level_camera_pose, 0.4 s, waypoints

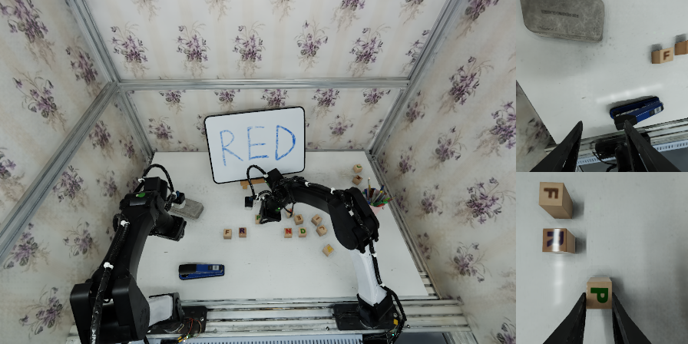R 21 843 480, -48 88 -3, -2 2 100, 29. L -274 734 359, 3 99 16, 97 1 -24, 53. Camera 875, 1 76 65, 100 -1 0
R505711370452588497498502600029 L432683340503599516597501476053

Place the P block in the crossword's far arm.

R505711370452587498499502600027 L432683340503599516597501476054
